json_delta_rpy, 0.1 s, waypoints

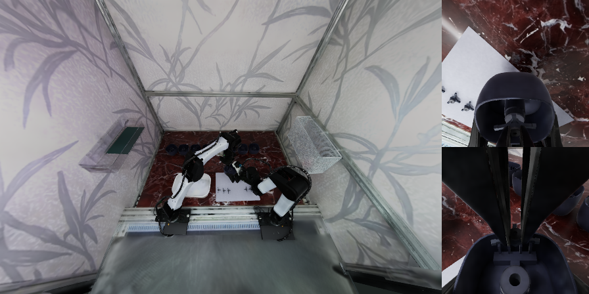R 291 -47 80, 61 72 -32, 76 -65 -1, 84. L 310 -25 122, -10 -10 -99, 76 -65 -1, 10. Camera -140 32 867, 63 0 -78, 3 -100 2

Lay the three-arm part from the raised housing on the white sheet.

{"right": {"position": {"x": -4.7, "y": -10.1, "z": 5.0}, "rotation": {"roll": 0.5, "pitch": -0.9, "yaw": 0.2}, "grip": 0.83}, "left": {"position": {"x": 1.8, "y": 6.1, "z": 10.0}, "rotation": {"roll": -0.5, "pitch": 0.4, "yaw": 0.1}, "grip": 0.04}}
